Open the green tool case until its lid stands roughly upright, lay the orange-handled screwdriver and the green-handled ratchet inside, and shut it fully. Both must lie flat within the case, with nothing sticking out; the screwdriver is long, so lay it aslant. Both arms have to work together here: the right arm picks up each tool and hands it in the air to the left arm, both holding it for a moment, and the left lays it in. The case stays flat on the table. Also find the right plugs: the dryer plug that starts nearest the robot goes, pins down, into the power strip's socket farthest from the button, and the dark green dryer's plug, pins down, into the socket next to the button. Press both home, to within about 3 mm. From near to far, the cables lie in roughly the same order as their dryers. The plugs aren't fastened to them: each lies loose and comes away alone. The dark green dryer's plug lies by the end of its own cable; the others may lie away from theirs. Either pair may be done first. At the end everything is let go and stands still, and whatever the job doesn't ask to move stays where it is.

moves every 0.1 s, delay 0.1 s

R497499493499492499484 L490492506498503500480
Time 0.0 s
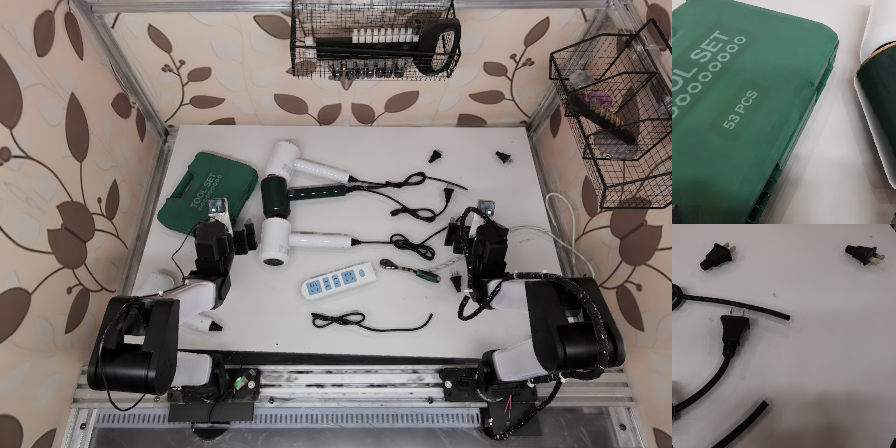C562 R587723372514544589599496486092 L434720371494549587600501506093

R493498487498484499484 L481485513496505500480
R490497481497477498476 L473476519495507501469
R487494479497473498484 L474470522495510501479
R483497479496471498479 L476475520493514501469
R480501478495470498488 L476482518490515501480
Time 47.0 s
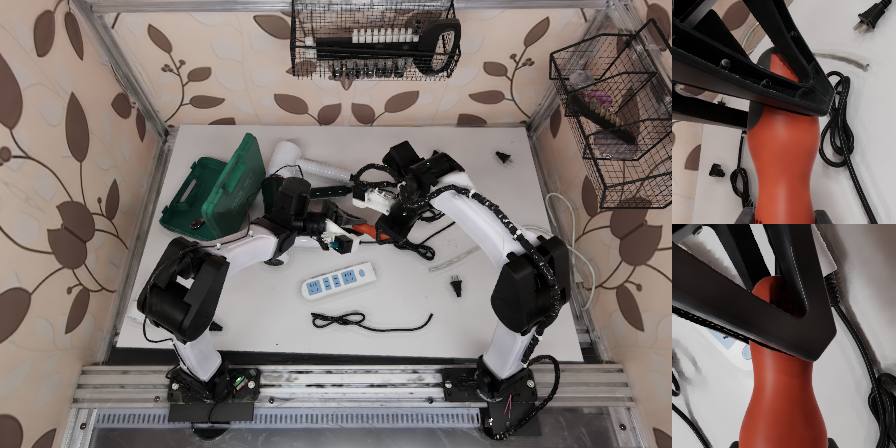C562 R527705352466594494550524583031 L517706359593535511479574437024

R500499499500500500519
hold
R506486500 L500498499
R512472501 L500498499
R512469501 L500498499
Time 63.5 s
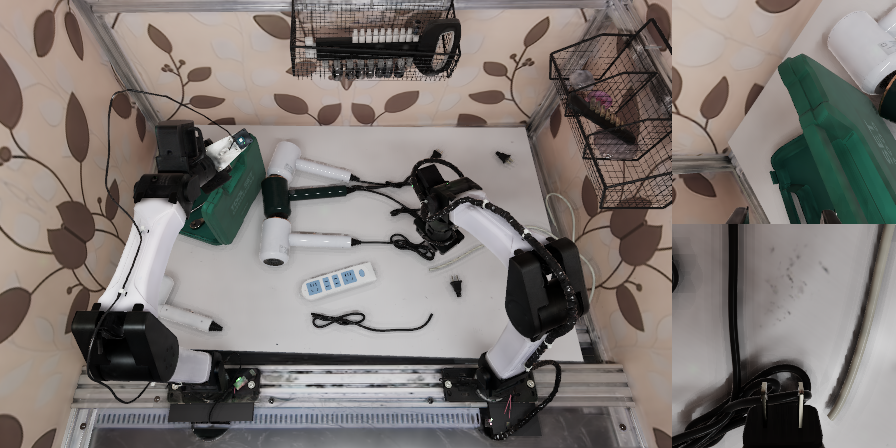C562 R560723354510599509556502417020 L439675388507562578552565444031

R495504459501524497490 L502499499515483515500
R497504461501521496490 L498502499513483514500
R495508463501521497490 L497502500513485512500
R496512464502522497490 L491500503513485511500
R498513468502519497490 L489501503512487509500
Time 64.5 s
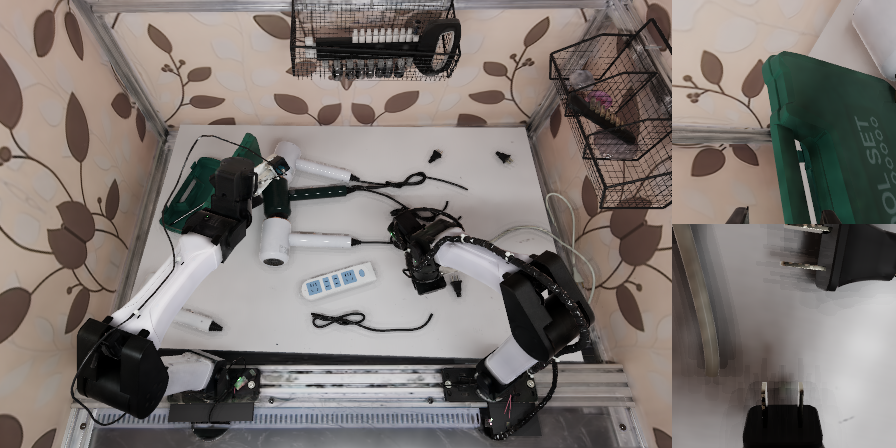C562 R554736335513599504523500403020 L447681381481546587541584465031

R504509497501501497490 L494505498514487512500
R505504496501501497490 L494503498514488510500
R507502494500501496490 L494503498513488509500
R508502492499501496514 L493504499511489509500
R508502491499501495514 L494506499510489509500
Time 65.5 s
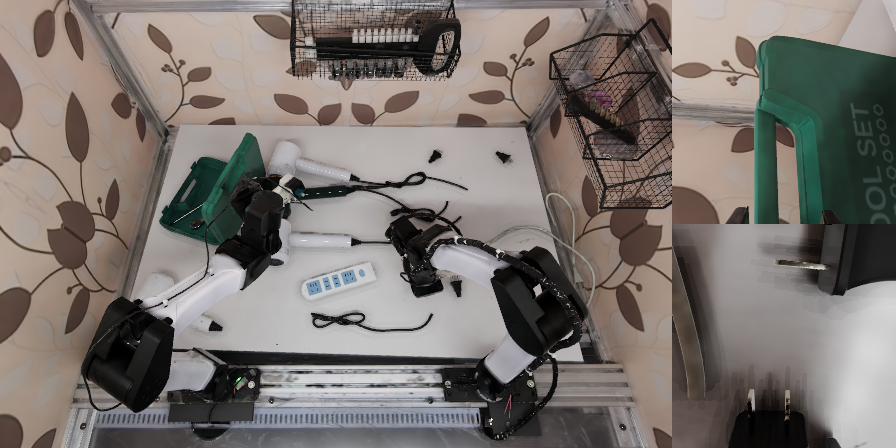C562 R554739334516599504522500402033 L450687378465525590526595484031

R503463501503493500500 L492503500504493502500
R505464499503486500500 L493506499502494502500
R509468496503479499500 L493507499501494503500
R510471497503475499500 L494507499501495502500
R511477496503472498500 L496503499501497501500
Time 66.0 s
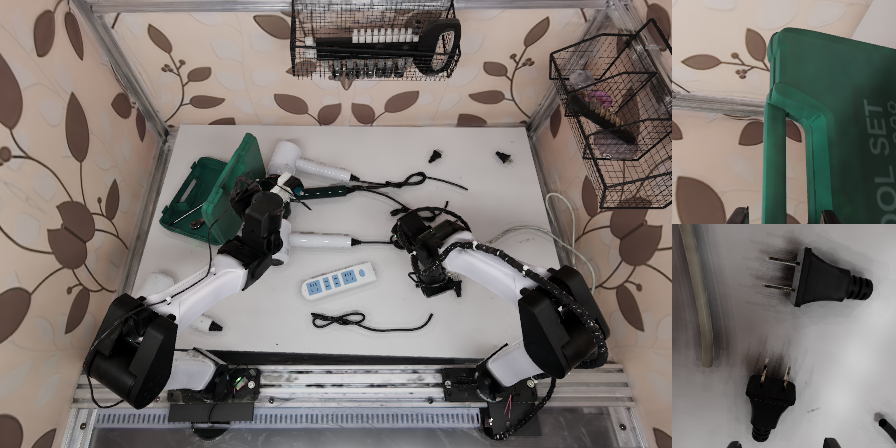C562 R557728332517598507532502405033 L448687378461522589525596487031

R512482494502471497500
R513486494502471497500
R512488496503471497500
R512491498504471498500
R511494499504471498500
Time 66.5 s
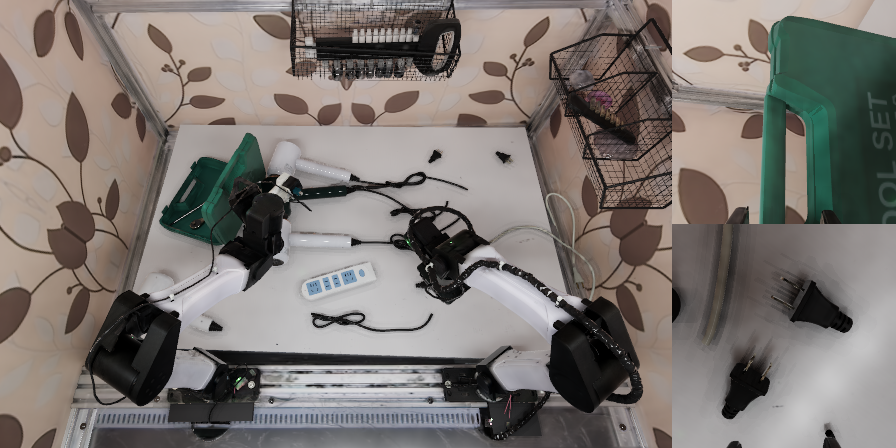C562 R562722328516598515561502421033 L447687378458521589525596489031

R510497501505471498500
R508499503506470499500
R507499505506470500500
R506499506507470500500
R504499506507470500500
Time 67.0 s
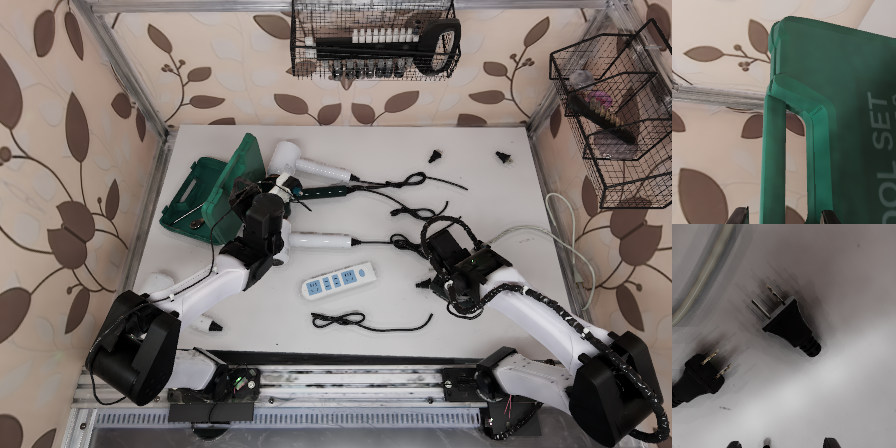C562 R568724324514597520583500444033 L447687378458521589525596489031

R503500506507470501500
R502499506507470501500
R501499506507469502500
R499498506506470502500
R498498506506472503500
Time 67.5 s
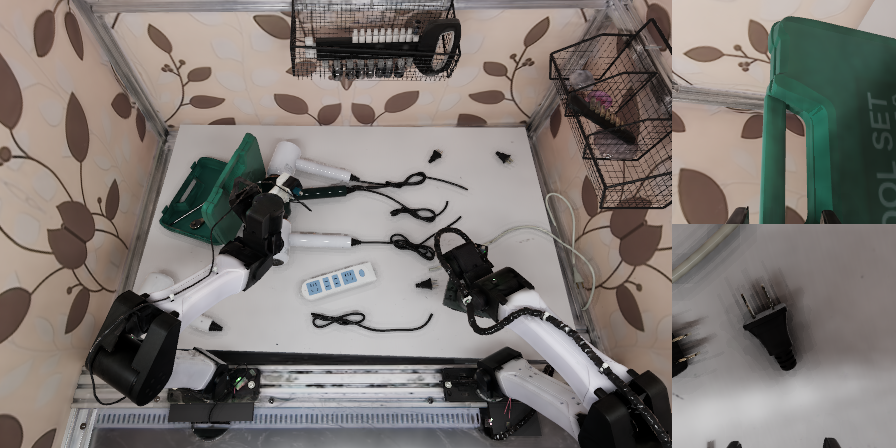C562 R574726321509596527596498473033 L447687378459521589525596489031

R496497507506475503500
R495497507506477503500
R495497508506478503500
R496497508506478503500
R494496509506482504500
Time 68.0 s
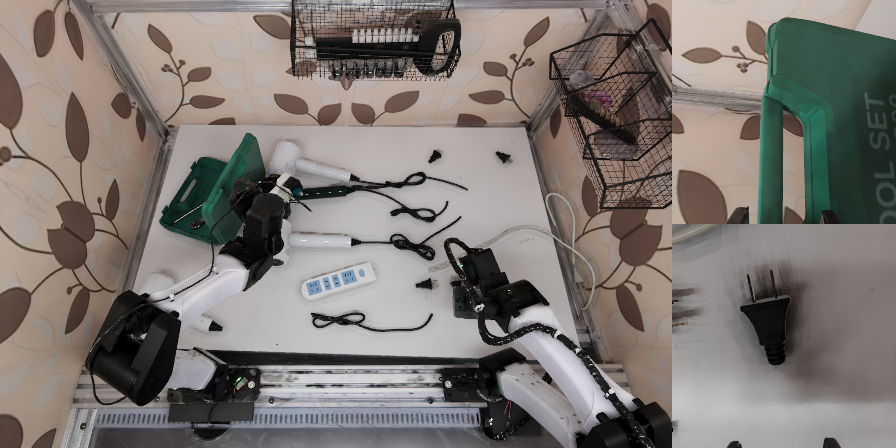C562 R576728319504596528600497496033 L447688378459521589525596488031

R492494510506486504500
R490493512506490505500
R490493512506494505500
R491493512506496505500
R491493512506497505500
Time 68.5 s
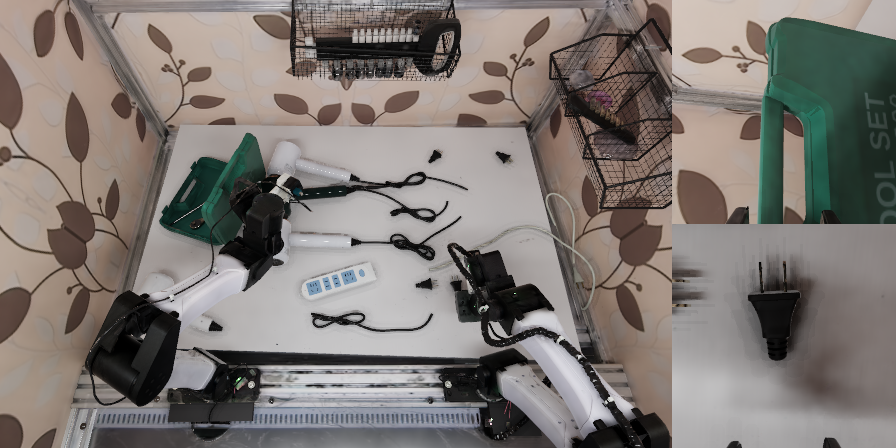C562 R577728319501596529600497508033 L447687378459521589525596489031

R492493511506497504500
R495495508504498503500
R497496505503499502500
R499498503
R500498502
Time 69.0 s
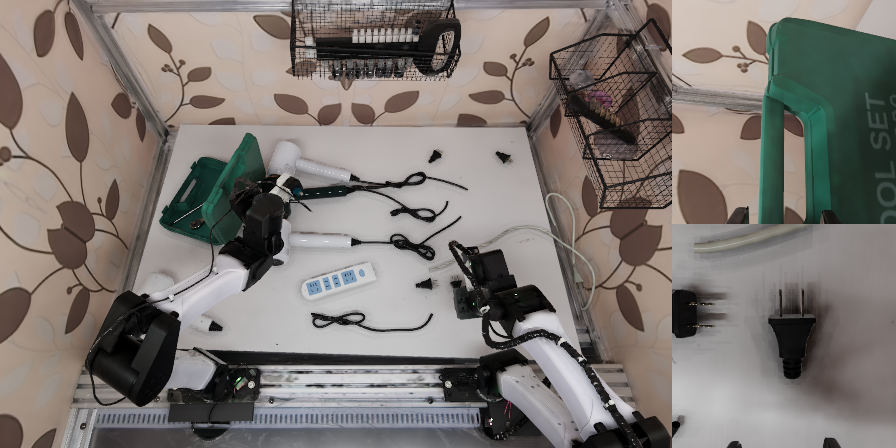C562 R575727322496594533599500511033 L447687378459521589525596489031

hold
hold
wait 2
R502510511 L494501513500496501500
R503519520 L488502523500493502500
R503523524 L487502530500492502500
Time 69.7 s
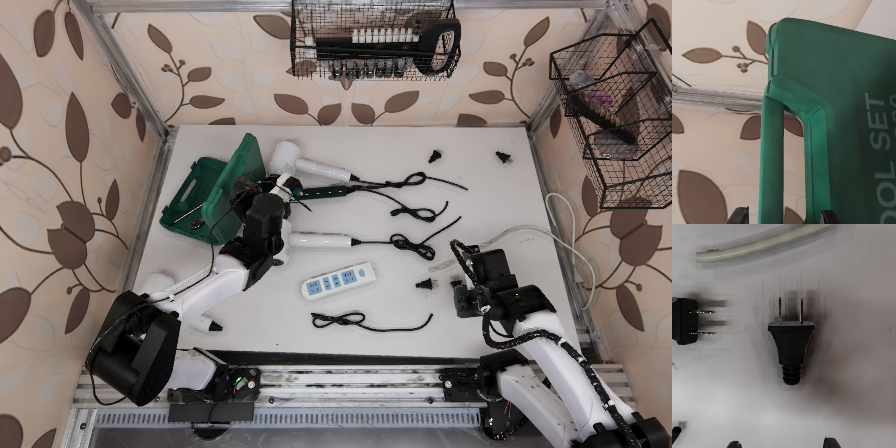C562 R575727324496594535600501510033 L447688378458521588525596488031

R500524518 L484500531501491502500
R498518514502497500500 L486497527502492501500
R498512512504498501500 L488495523503493501500
R498512508 L489496520502494501500
R499512504 L489497517502494502500
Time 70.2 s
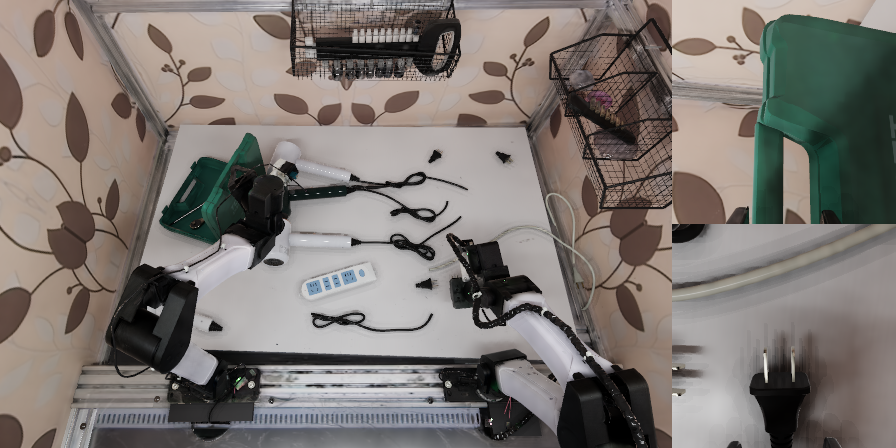C562 R576734329496594534599500510033 L444689388452522585524596489031

R499511502 L490497515502494502500
R499511501 L490498514502494502500
R499511500 L490497513502494501500
R500512499 L490497513502494501500
R500512499 L490497513502495501500
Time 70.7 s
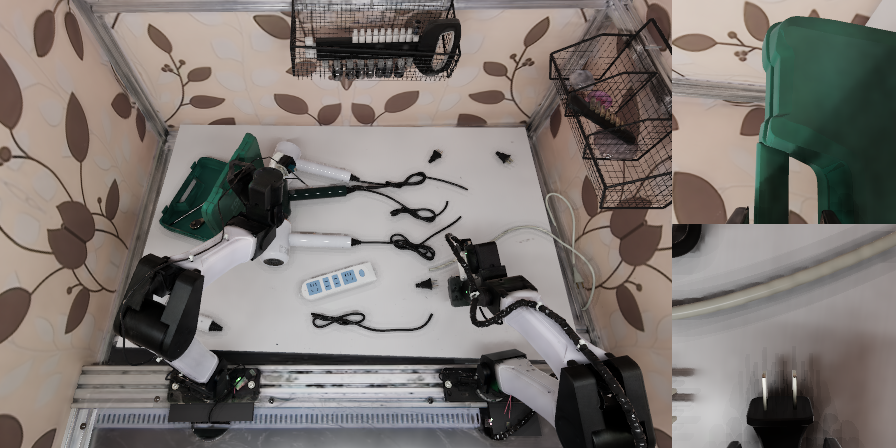C562 R576737331496594535599500511033 L442689391449521583524597490031

R500510498 L491499511501495501500
R500507497 L492500508501496501500
R500506497 L493499506501497501500
R500505496 L494499505501497501500
R500505496 L494499505501497501500
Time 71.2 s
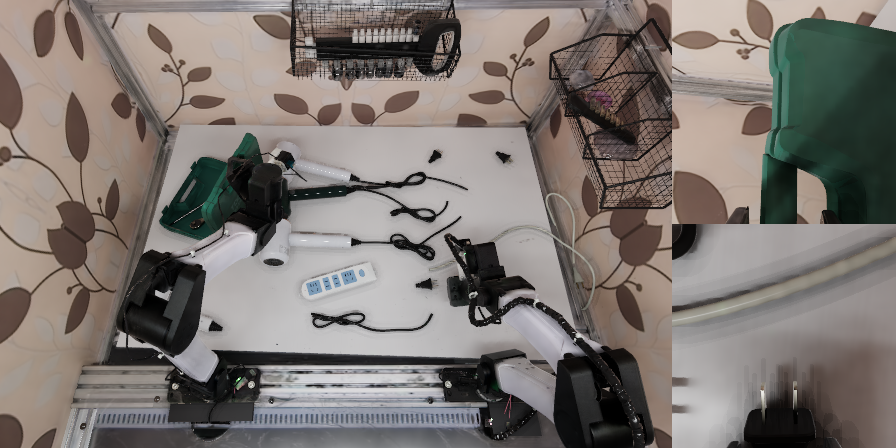C562 R575738332496593535599500511033 L441689393448521583524597491031

R500504497 L494499505501497501500
R500502498 L495499505501497501500
L497499503
L499498502
hold
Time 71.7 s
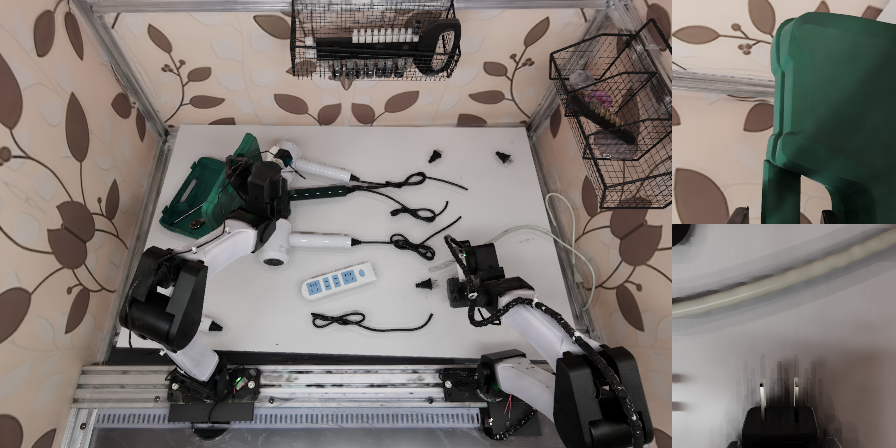C562 R576739331496594534599501511033 L440689394445520581523597492031

hold
hold
hold
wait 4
R500501499499499500466 L500501500500500500469
R500501499499500500466 L500501500500500500469
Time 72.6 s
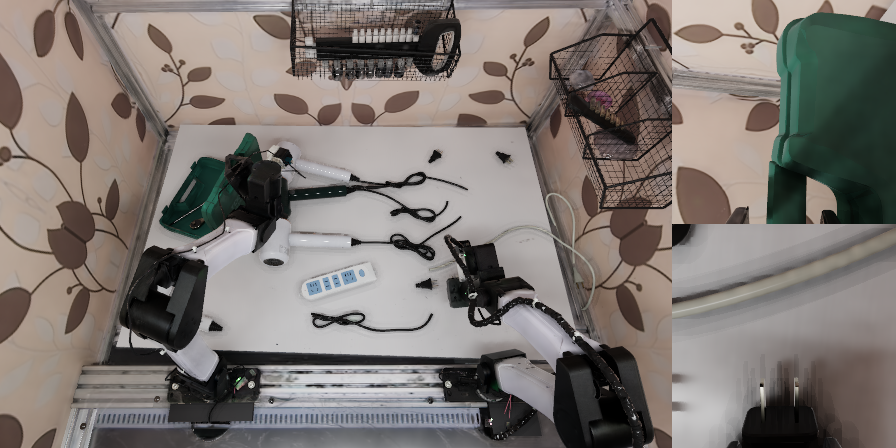C562 R575739331496594534599501511027 L440689394445520581523597492024

R500501499499500499480 L500499500500500500483
R501501499499500500480 L500500500500500500483
R501501499499500500480 L500500500500500500483
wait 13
R500490498499503499490 L496500501498500493490
R501478498499506499490 L492501503495501486490
R501479499499514500490 L481503508492501479490
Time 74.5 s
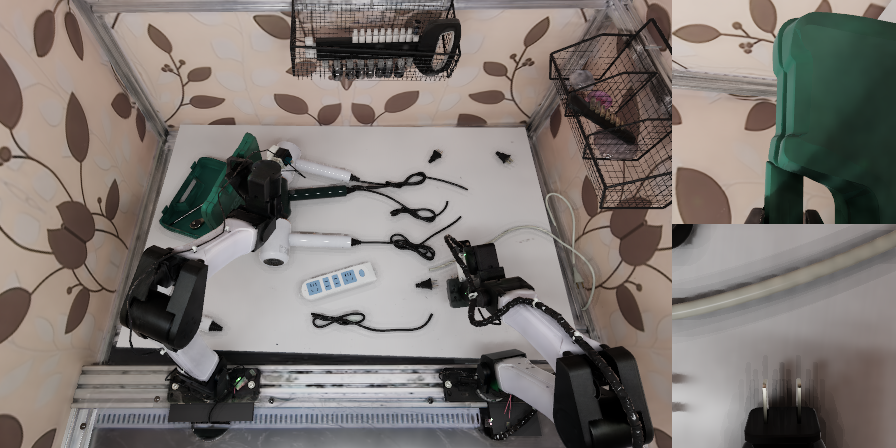C562 R575739331495594533599501511020 L439689395445521581524597491017

R501480504502521500490 L474505509491502475490
R501486508504526500490 L471508510490503473490
R502488509504529500490 L472510509489504472490
R503488511505531500490 L473512509489504472490
R504487513506531499490 L475514509489504472490
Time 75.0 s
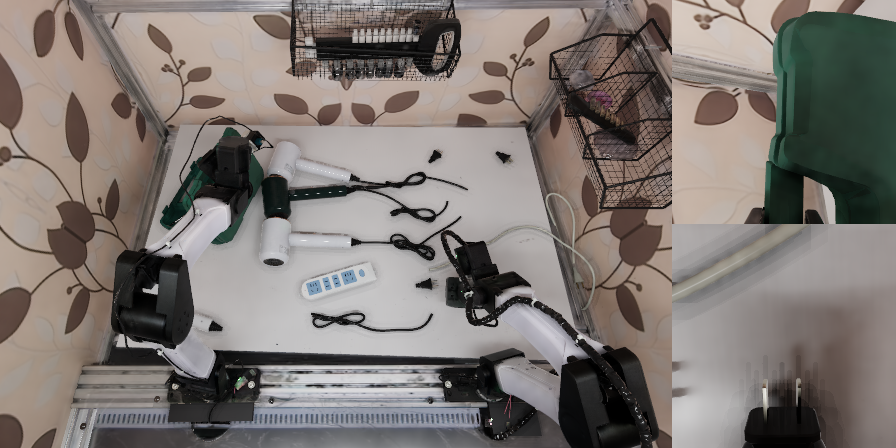C562 R575737328503596529599501489020 L426691400453544576550585483017

R504487513506532499490 L477515510489504473490
R504487513506532499490 L478516510489504473490
R503488512506532499490 L479518510490504474490
R503488512507532499490 L481518509490505475490
R503488511507532499490 L483519509492505478490
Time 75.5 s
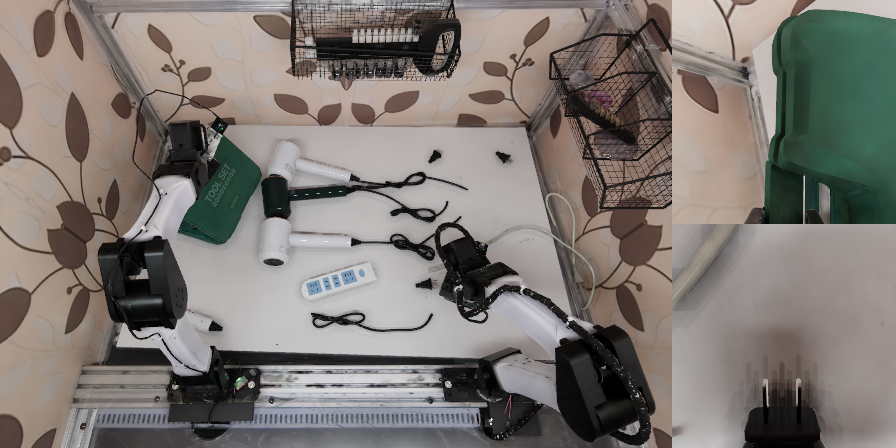C562 R575737329513596525590499456020 L412698405471566569575560474017

R504488511506532499490 L484520509494505481490
R504488510506531498490 L486522509495505484490
R504488510506531498490 L486525510496505486490
R503489509506530498490 L486528510496505487490
R504489508505531497490 L487530510496505487490
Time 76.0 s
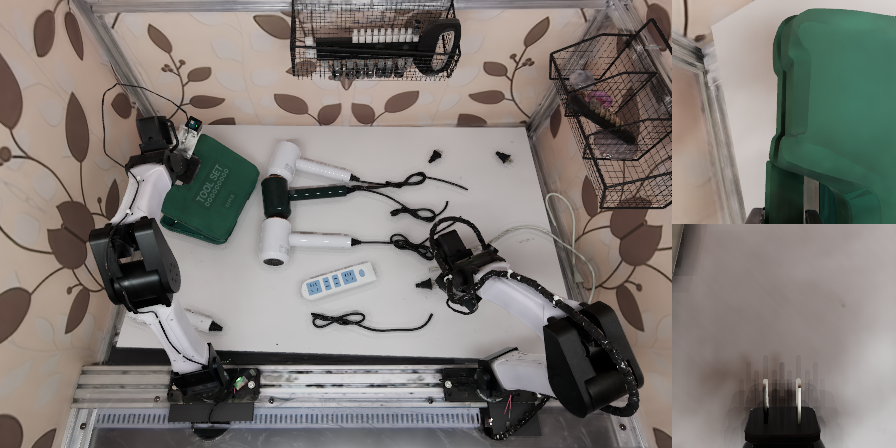C562 R575737331522596519569499428020 L403707408488577563587538470016

R504489507505530497490 L490531509496505487490
R504489506505530497490 L492531509496505487490
R504495505505525497490 L494531508497505487490
R504502505505520497490 L496531507497505487490
R504506505504513496490 L499529506498505487490
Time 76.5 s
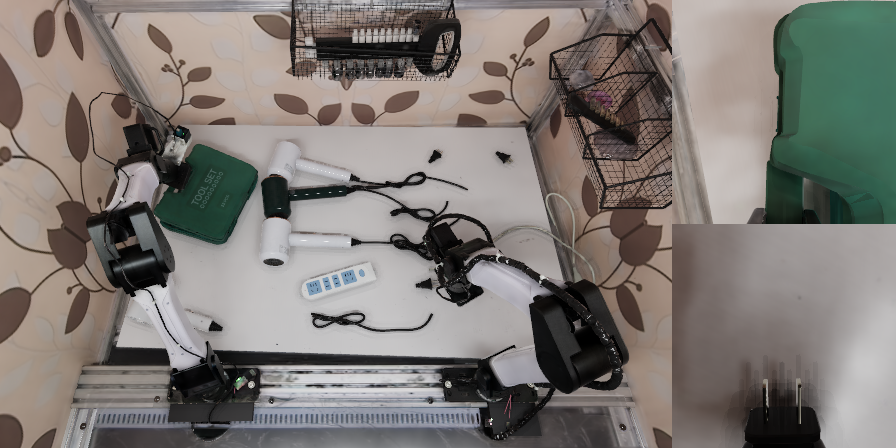C562 R576737331527596511542499409020 L396722411501583556592521468014

R503507507505508497490 L501526505498505486490
R503503507505504497490 L503522505498505488490
R502501506505503498490 L504519504498505489490
R502501504503502498490 L505512504500505493490
R501501503503501498490 L505506504501505497490
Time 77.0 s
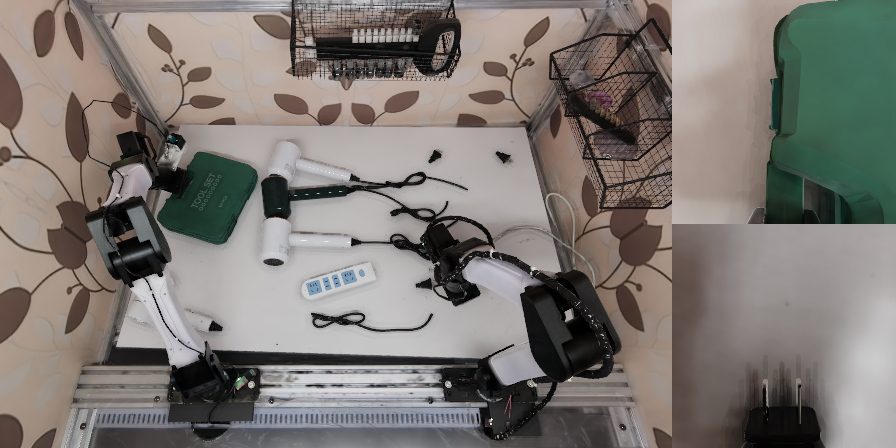C562 R576739332530595511534500406020 L394731411516584552594503467014

R501501502502501498514 L505502504502505499490
R501500502502501499514 L505501504502505500490
R501500501501501499512 L505501504502505500514
R500500503 L505501504502505500513
R500485503 L505500503502505500511
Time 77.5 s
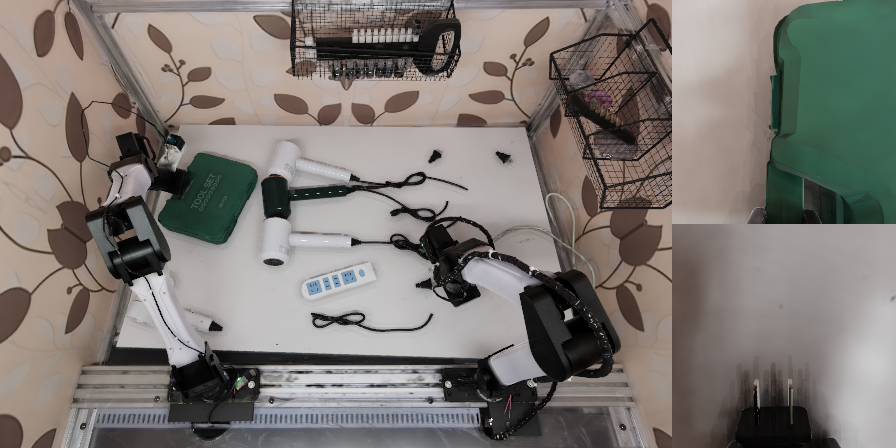C562 R577739331531595510534499406032 L394732412517584552594502466020

R501470503 L507501499500503499500
R510455504502496499500 L507486492498502498500
R519442506502492499500 L505471486498501498500
R526452503501490499500 L516467479498503497500
R528467499498489498500 L528463474500505497500
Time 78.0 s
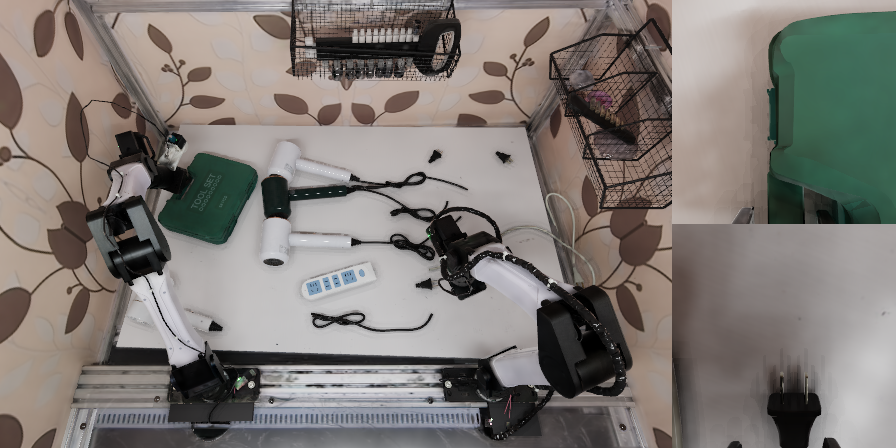C562 R579729334529594515535504406032 L395731412519583552593503463026

R524481496496489497500 L534463472502505497500
R520485498497489498500 L541472471501507497500
R519484500498489499500 L550483472500509495500
R518484501500490499500 L551490473501509496500
R513486501500491500500 L536491479502506497500
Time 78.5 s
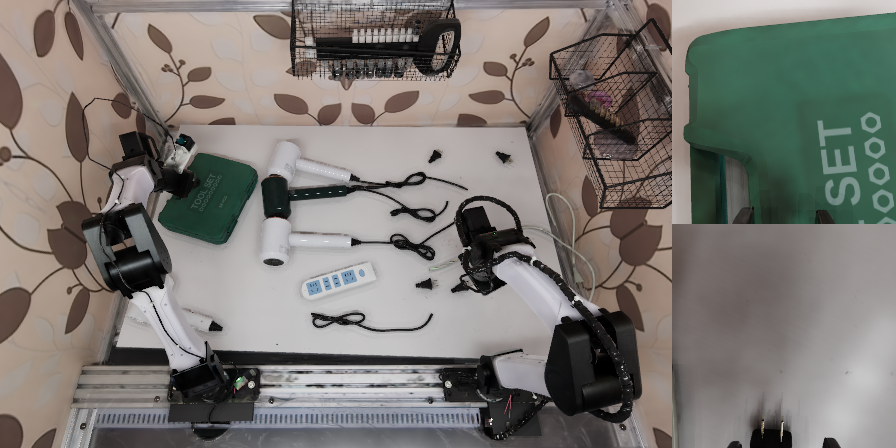C562 R588724335530594515542501409032 L407723403525582551590501455026

R512487502501491500500 L533487481503506497500
R514489503501492501500 L534483483505506498500
R517489504501492501500 L540484478504507497500
R512490504502493501500 L535485481504506498500
R512490505502492500500 L535485482504506497500
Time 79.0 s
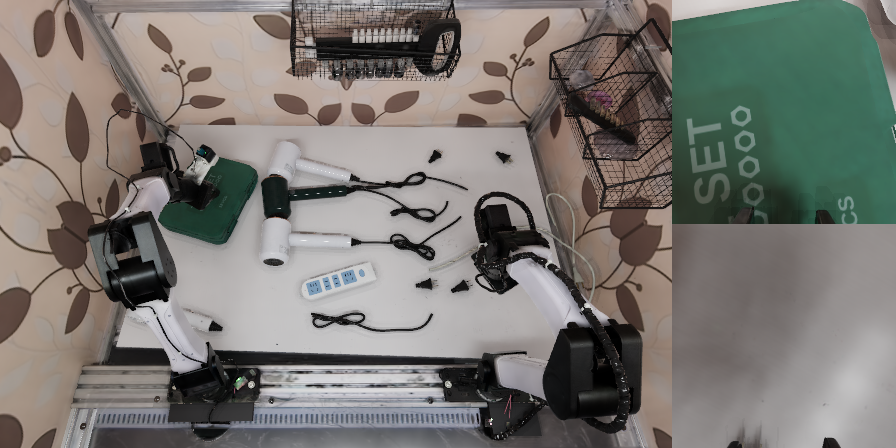C562 R595723335530594514547499412032 L421723396532581549585498447026

R513489506503491500500 L535488480504506497500
R517489506503492501500 L540489475503506497500
R513489505503493501500 L534489480503505497500
R508490505503493501500 L535488481503505497505
R506490505503493500500 L534488481503505496505
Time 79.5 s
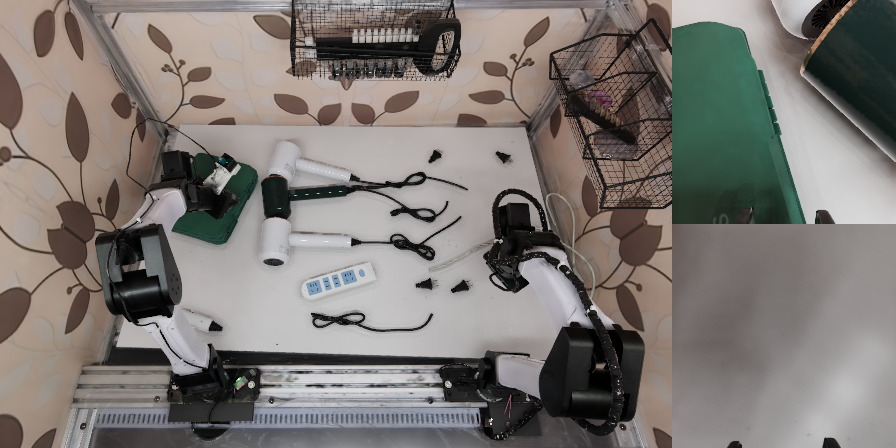C562 R601723335529594515551498414032 L435722389539579548579499438027

R507489505503494500500 L539490475502505496500
R506489505503495500500 L533490479502504496500
R507489505504495501500 L534490479502504496500
R507489506504495501500 L534491479502504496500
R509489507504495501500 L538492475502505496500
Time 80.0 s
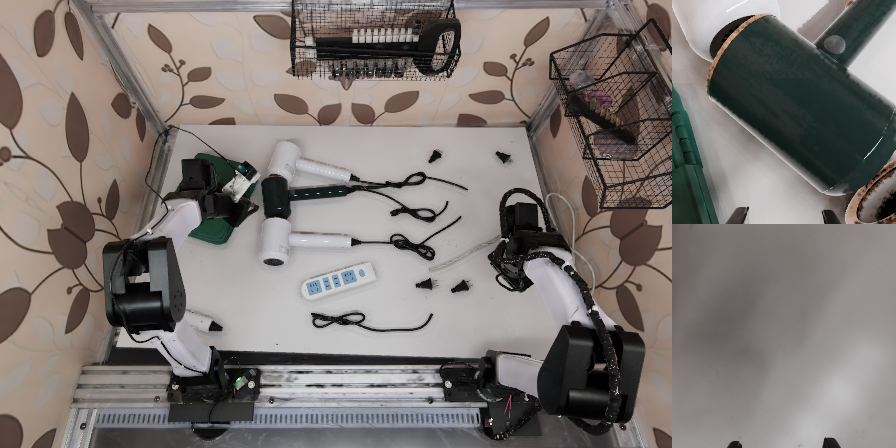C562 R604723336528595516555498416032 L448721383545576547573499432031

R506488507504495500500 L532492479501504496500
R506488507504495500500 L531492480502504496500
R507488508504495500500 L532492479502504496500
R509487508505495500500 L538494474502505496500
R507487508505496500500 L532493479501503496500
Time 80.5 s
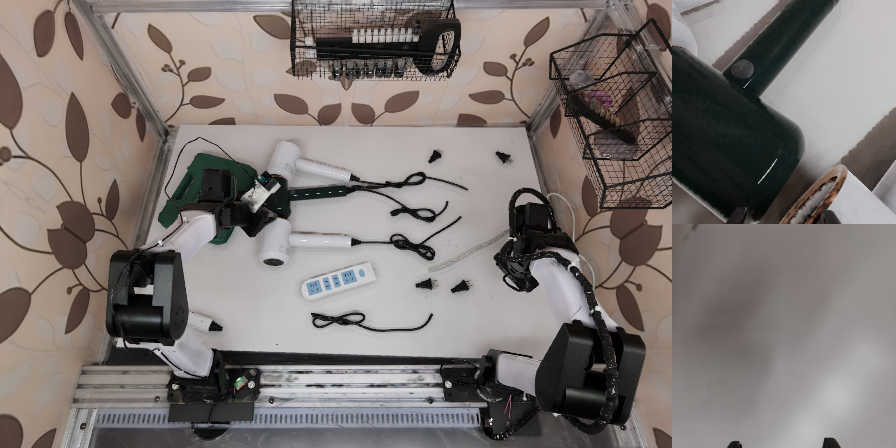C562 R607723335527595516557497418032 L461720376551574544566498425031

R507487509505495500500 L530493480502503496500
R508487510505495500500 L530494480502503496500
R510487510505495500500 L535495476502504496500
R507487510505495500500 L529494480501503497500
R504487510504496500500 L528494482502502497500
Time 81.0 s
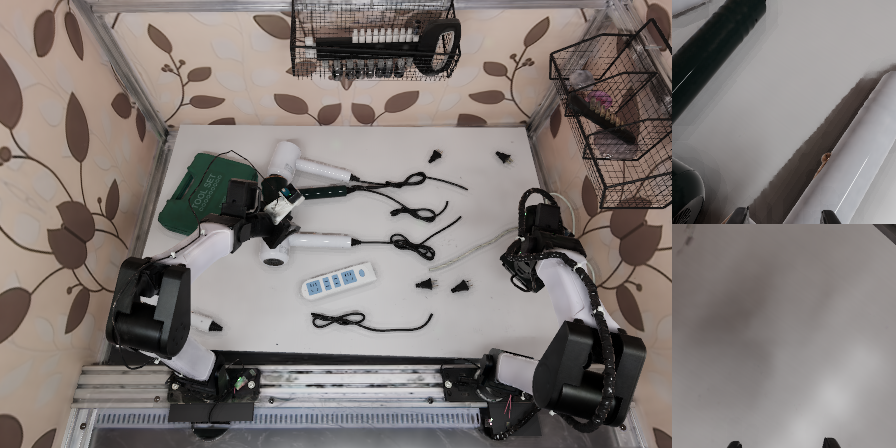C562 R610723336527595517559498419033 L476720368559571539557497418031

R502487510504496500500 L528495482502502497500
R501487510504497500500 L532497478502503498500
R501487510505498500500 L526497481502502498500
R502486509505498500500 L525497483502501498500
R502488508504499500500 L526497483503501498500
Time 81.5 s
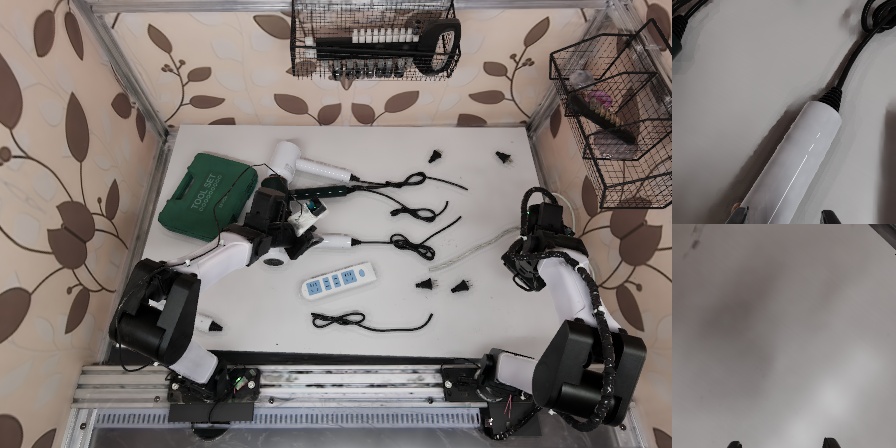C562 R610722337526595518560499420033 L490720361565568534549497413031

R501492504503499500500 L531498481503502497500
R499495501 L525498483502501498500
R499498499 L524501485502500498500
L526503485502501498500
L531507481501502498500
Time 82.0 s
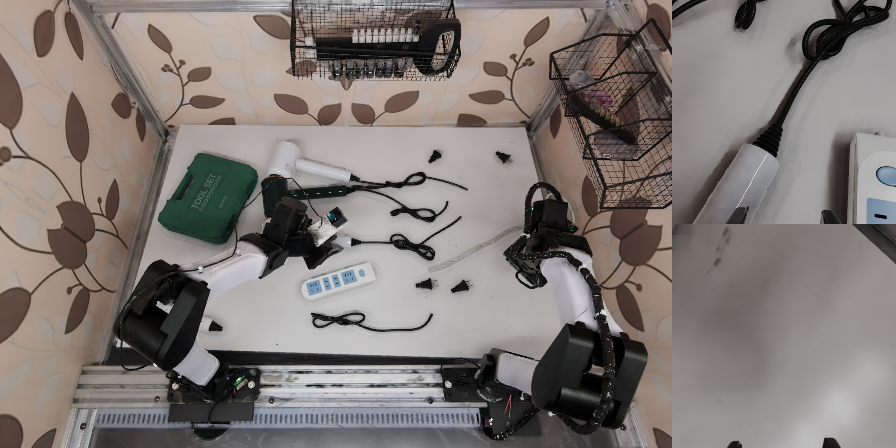C562 R611719339526594522561502421033 L503720354570565531541499409031

L524508484
L523510485500501499500
L525509485501501499500
L531510482501502498500
L525507485
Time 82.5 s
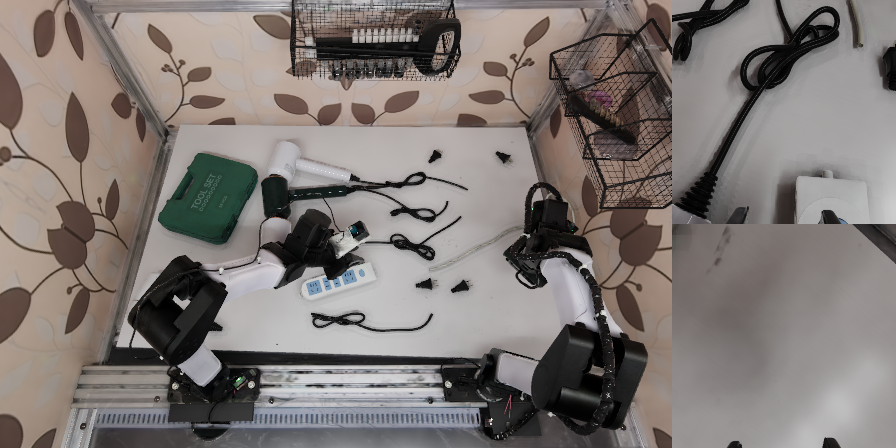C562 R611719338526594522561502421033 L516722347574563525533499406031

L525505488501501498500
L528502489502501497500
L534502488503502497500
L530500489503501497500
L525498493503500496500
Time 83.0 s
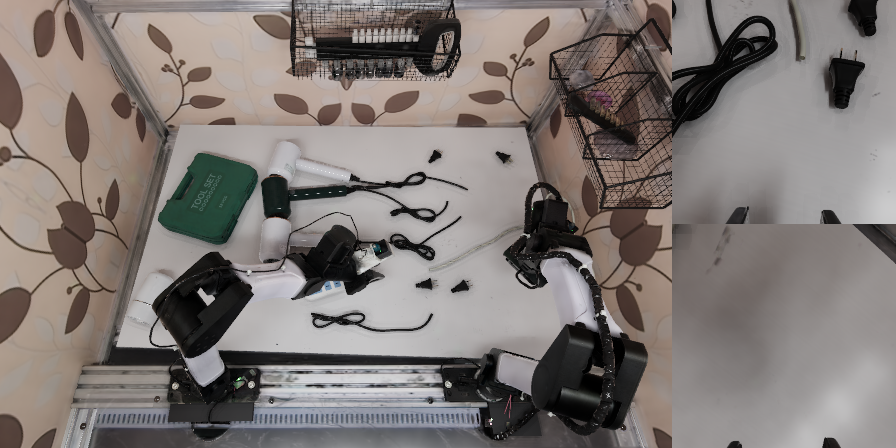C562 R611719338526594522561501421033 L528727338577562518524499403031

L521497497502499496500
L519497498502499497500
L518497497502499498500
L515497496
L512498498501498498500
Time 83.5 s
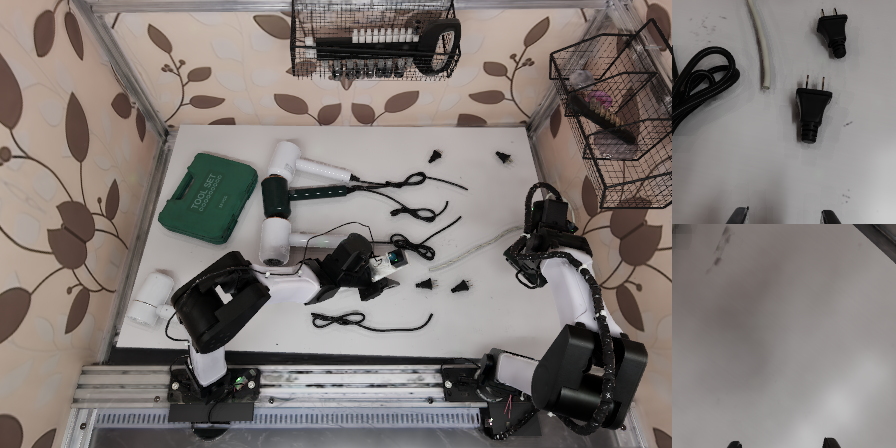C562 R611719338526594522561501421033 L537727335579559516519501402031

L509499500
L508499501501498499500
L508498500
L509497499501498498500
L507497500
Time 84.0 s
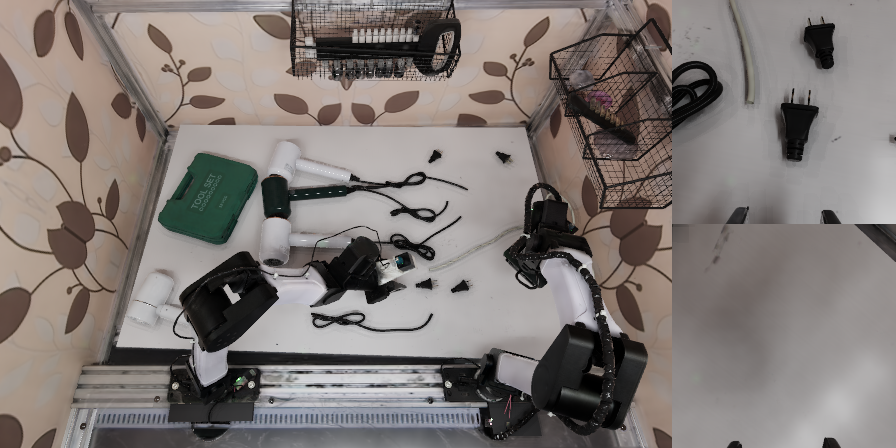C562 R611719338526594522561501421033 L540728333580558514517501401031

L504498501
L502497503500497499500
L501497503500497499500
L501497503500497500500
L501497503500497500500
L500498502500497500500
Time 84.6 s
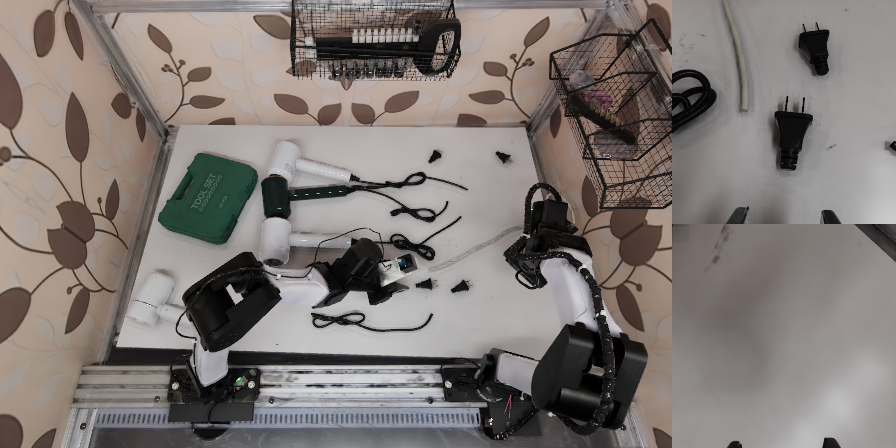C562 R611719338526594522561501421033 L542728333581557514517501401031

hold
hold
hold
hold
hold
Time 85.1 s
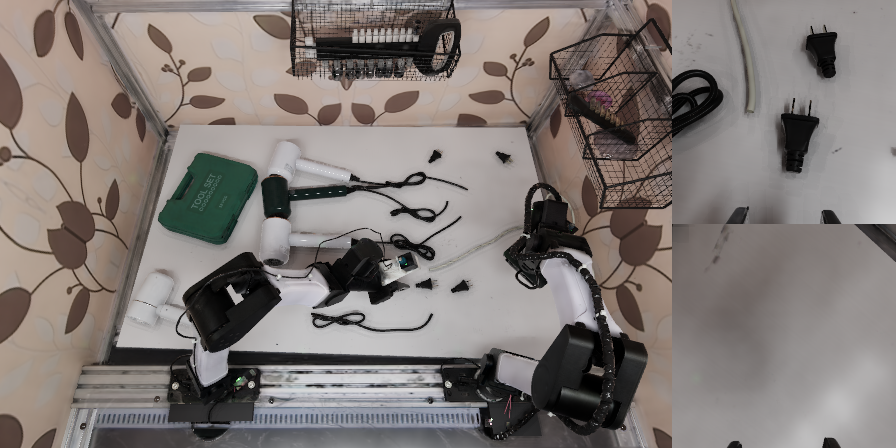C562 R611719338526594522561501421033 L542728333580558516519501402031

hold
L509502499501501493500
L519505500502501487500
L527511499503501483500
L527516497502502483500
L521509497502502485500
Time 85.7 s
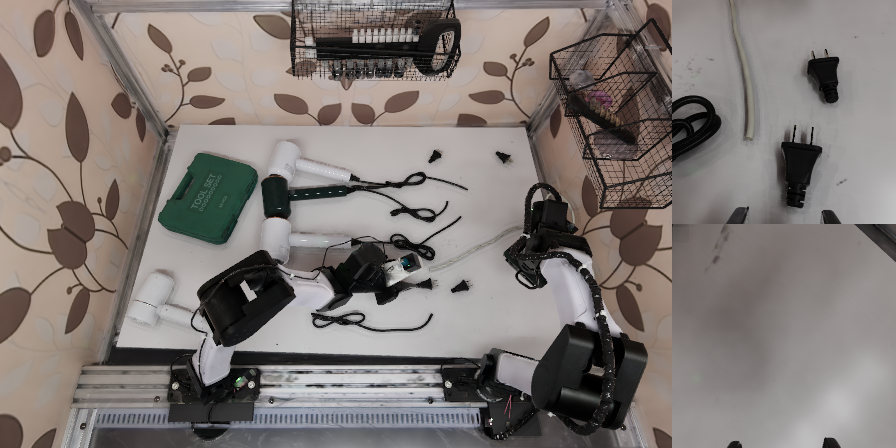C562 R611719338526594522561501421033 L547730334585549518520502402031

L517502499502501488500
L514499501502501491500
L512504501501501494500
L510508501500501496500
L508508501500501497500
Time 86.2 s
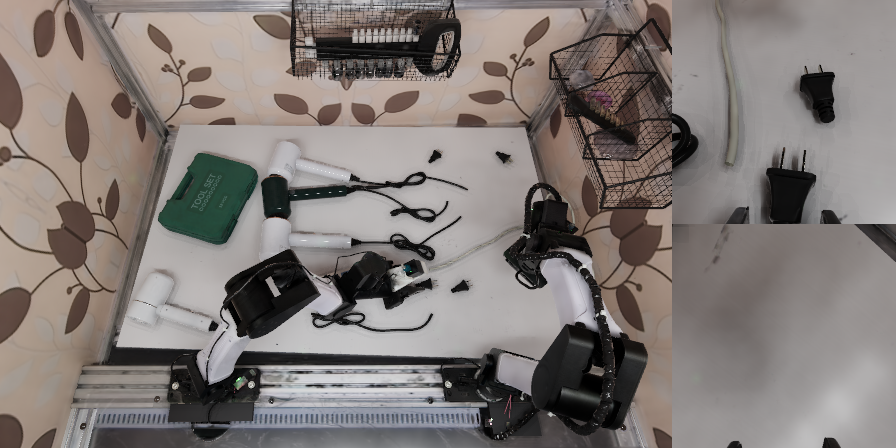C562 R611719338526594522561501421033 L552734334590539519520501402031

L508508501
L508508500
L508509500
L505508500
L504506500
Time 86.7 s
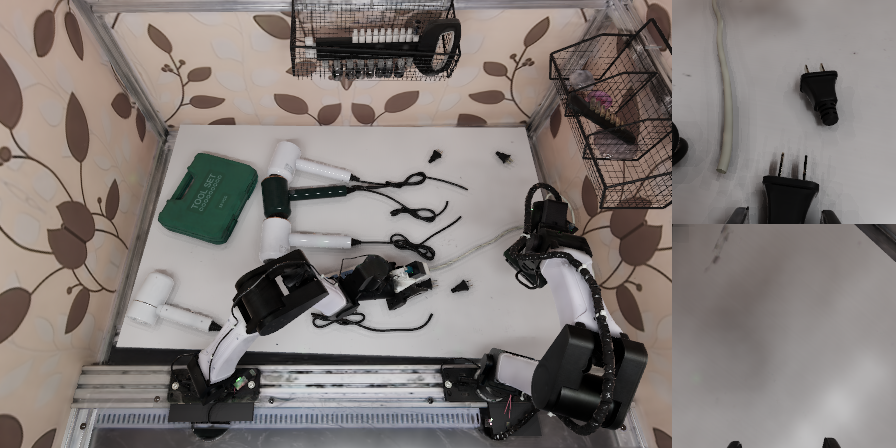C562 R611719338526594522561501421033 L555736334591538518519501402031

L502503500
L502503501
L502504500
L502504500
L501504500
L501503500
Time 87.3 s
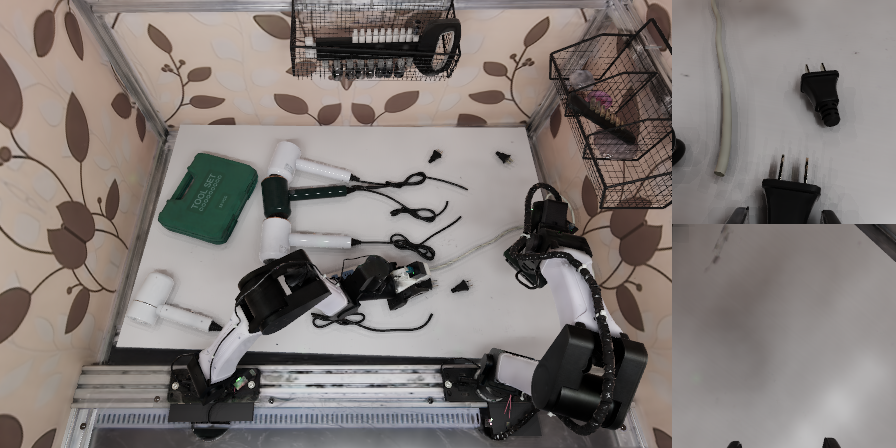C562 R611719338526594522561501421033 L555737334591537518519501402031

hold
hold
hold
hold
L499500499500501500469
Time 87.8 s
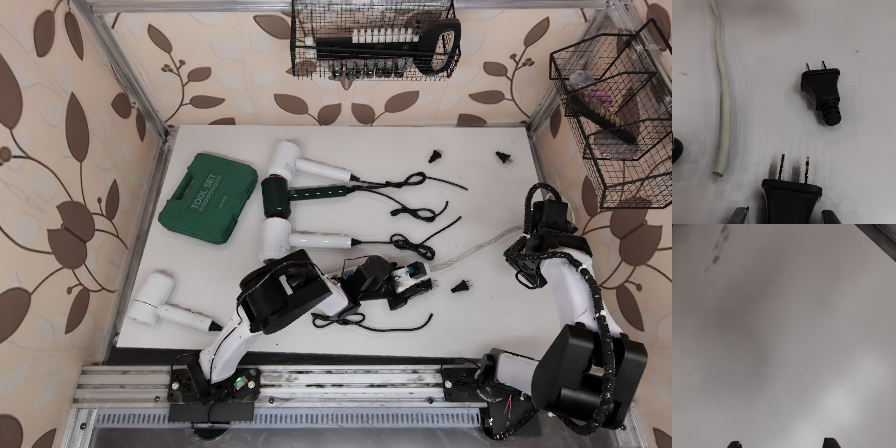C562 R611719338526594522561501421033 L556737334591537518519501402031

L499500499500501500469
L499500500500500500480
L499500500500500500480
L499500500500500501480
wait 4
L499484500
L499468500
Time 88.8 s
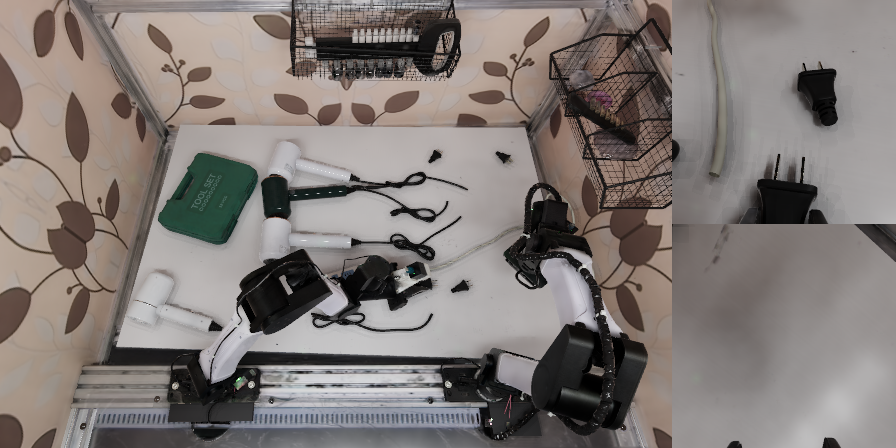C562 R611719338526594522561501421033 L556737334591537517518501402020

L495456500503502504490
L492447501506505506490
L486459501510509511490
L481477502512511516490
L476492503513512520490
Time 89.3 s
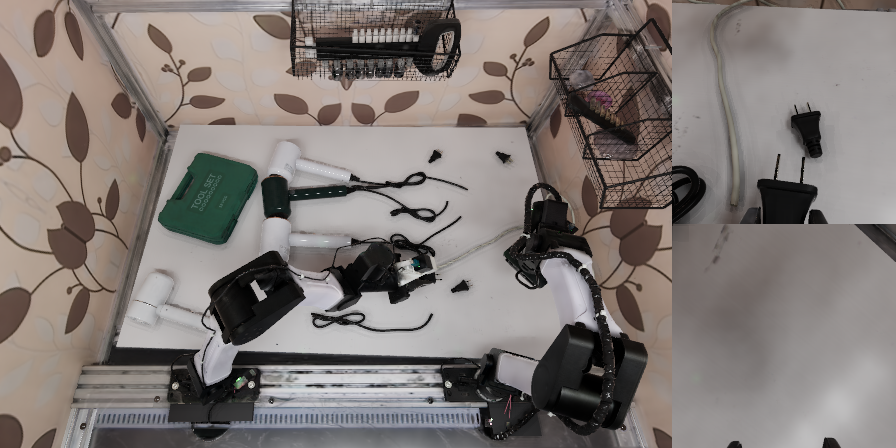C562 R611719338526594522561501421033 L554722333590541515513508401020

L474499501513513523490
L474497500513514523490
L474492500514514521490
L473490500514514521490
L471490500514514521490
